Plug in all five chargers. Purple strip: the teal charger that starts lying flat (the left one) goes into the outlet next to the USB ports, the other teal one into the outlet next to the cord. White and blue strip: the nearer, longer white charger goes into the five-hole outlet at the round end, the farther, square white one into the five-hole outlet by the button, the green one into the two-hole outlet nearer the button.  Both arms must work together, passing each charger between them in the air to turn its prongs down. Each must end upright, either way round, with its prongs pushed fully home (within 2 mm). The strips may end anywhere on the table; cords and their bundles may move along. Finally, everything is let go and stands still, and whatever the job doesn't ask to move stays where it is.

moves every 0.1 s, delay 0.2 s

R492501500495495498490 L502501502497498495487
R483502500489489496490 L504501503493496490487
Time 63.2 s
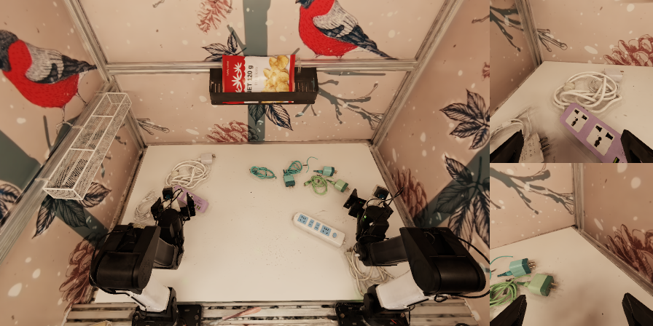C550 R606689369540518590590508458093 L431692374479519596598505520093

R473502500482482493494 L507500506489492484493
R465503501478477491500 L509500507486489479500
R458509502472472489500 L509509505480486475500
R454518499467470488500 L507519501475485472500
R452522496463468486500 L506525496471483469500
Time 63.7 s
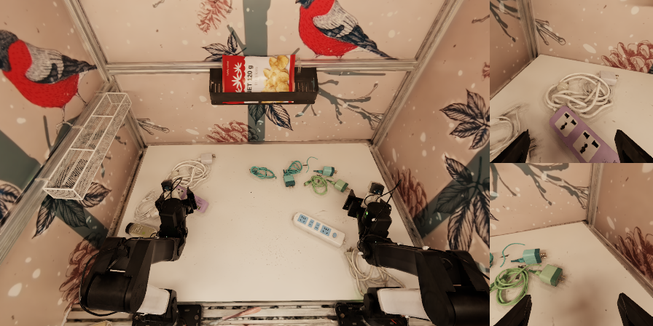C550 R600686369528527592596499471083 L434688378479529593597491524081

R451523492462467486500 L505527493469482467500
R452523486461465485500 L506529489467481464500
R455524480460464485500 L506534487465481461500
R462529468459463485500 L505537483465482462500
R468532458458463486500 L504534481466483464500
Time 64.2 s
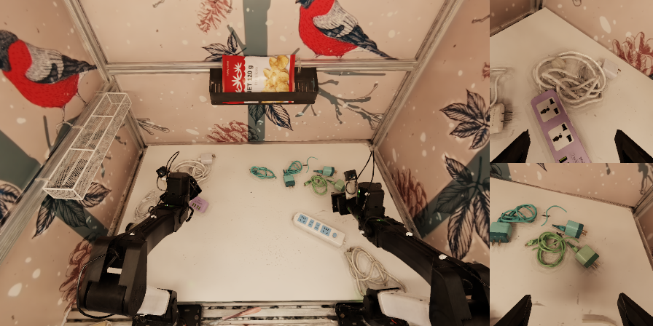C550 R582688371498562579596480518083 L438691383483565574579464550081

R473531450459462486500 L507528481471486469500
R474528448460462487500 L509521483476488473500
R477524450463464489500 L508515484483492482500
R480519453466467490500 L506509486489495489500
R484515458471472492500 L504506489493497494500
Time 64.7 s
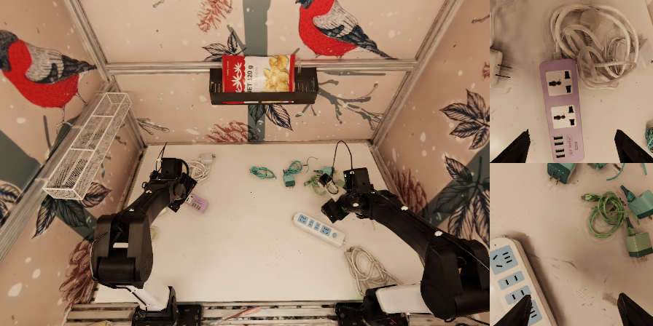C550 R572697360485591539575485564083 L439699381499588548554460574081

R487511462475476493500 L502503493496498497500
R492506471482484496500 L500501496497499498500
R496502479488490498500 L499501497
R498499485492494500500 L499500498
R497498489494496500500
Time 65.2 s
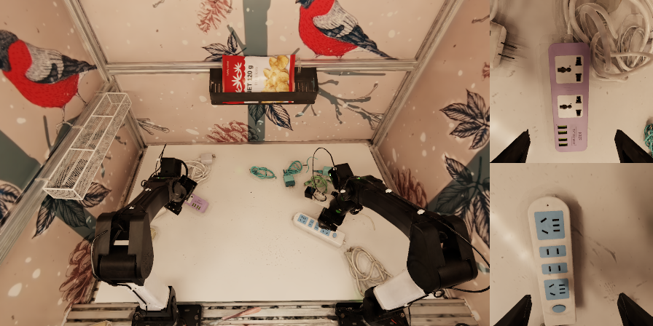C550 R568701351486598512556498583083 L440700378503590544551461577081

R497498492495497501500
R496498493496498501500
R497499494497498501500
R497500495
R499500497
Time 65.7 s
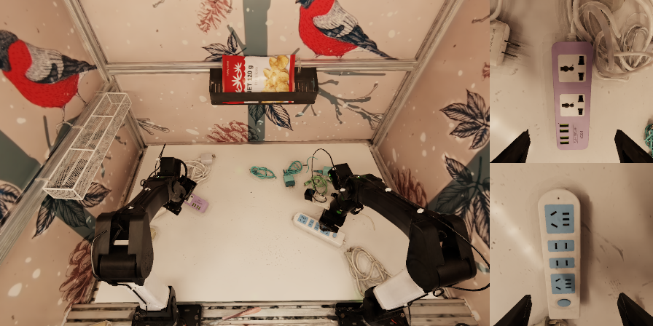C550 R568700350486599509554501584083 L440700378503590543550462577081

hold
hold
hold
hold
R497509500501500500494 L501511506500500501494
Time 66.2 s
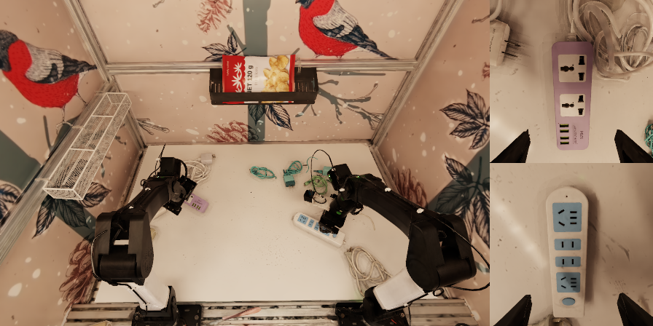C550 R567700348485599506553503585083 L440700378503590543550462577081

R494518499501500500494 L502522511499500501494
R492528499 L503532516
R493535497 L503533520
R495535500 L502526520504500502500
R495534503502503499500 L502520520505500502500
R496528505503503500500 L502510515505500502500
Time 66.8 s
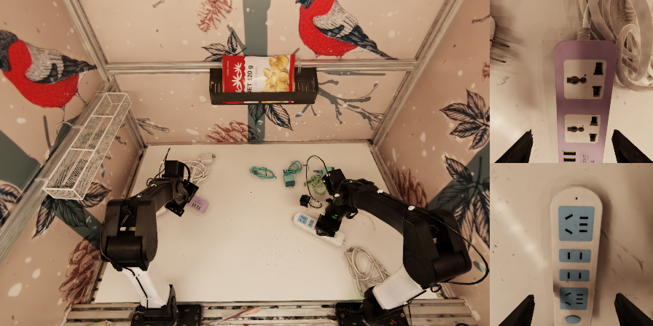C550 R565709347485599505551504586078 L440712381503592538550466579075

R497525505503503500500 L502504509504500502500
R500516505502503499500 L502499506503500502500
R501510503502503499500 L501499504502500502500
R502506501 L501499502
R503504500 L501499502
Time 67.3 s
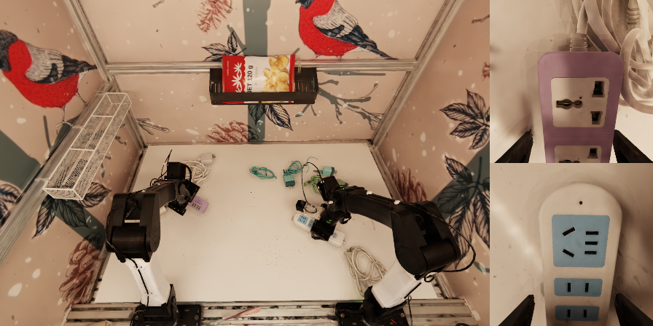C550 R563716349485599506552503586078 L440715384503591541550463579075

R503505498 L501499502
R503504497
R503504497
R503502498
R502501500
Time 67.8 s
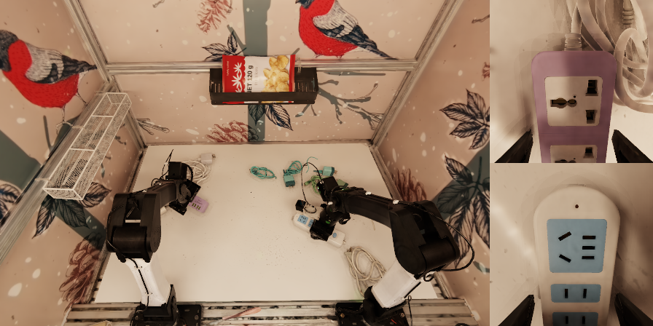C550 R563717349485599507553502585078 L440715385502591542551463578075

hold
hold
hold
hold
R500499500500499500460 L501501499500500500460
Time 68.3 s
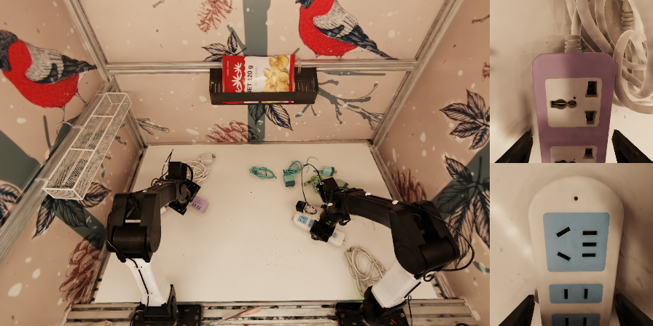C550 R563717349486599507554501584078 L440715385501591542551463578075

R500499500500499500460 L501501499500500500460
R500499500500499500460 L501501499500500500460
R500499500500499500460 L500501499500500500460
R500499500500500500460 L500501499500500500460
R500499500500500500460 L500501499500500500460
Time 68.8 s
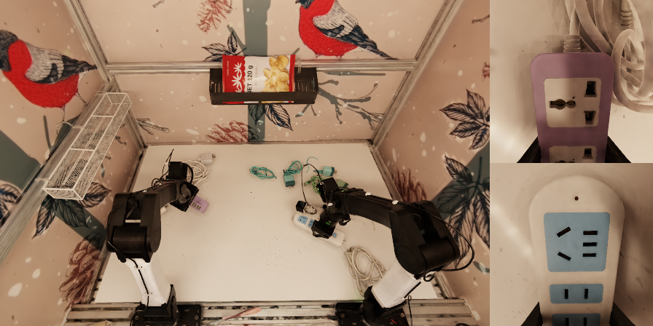C550 R563717349486599507554501584050 L440715385501591542551463578048

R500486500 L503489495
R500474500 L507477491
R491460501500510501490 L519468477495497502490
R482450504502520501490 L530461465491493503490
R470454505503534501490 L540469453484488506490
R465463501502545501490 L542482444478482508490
